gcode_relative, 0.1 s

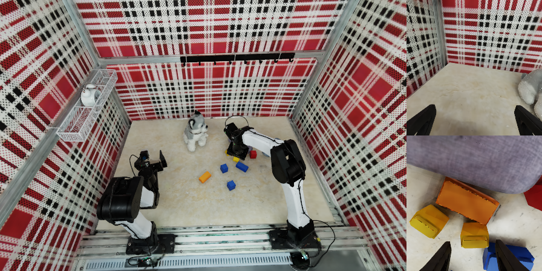R 416 -122 41, 19 -8 -98, -46 -89 -1, 50. L 370 332 148, 98 17 -4, 17 -98 6, 95. Camera -135 68 881, 65 0 -76, -3 -100 -2

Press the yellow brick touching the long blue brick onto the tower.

T1 G91 G1 X0.4 Y-0.2 Z-2.3 A0.0 B0.0 C0.0 S49.6
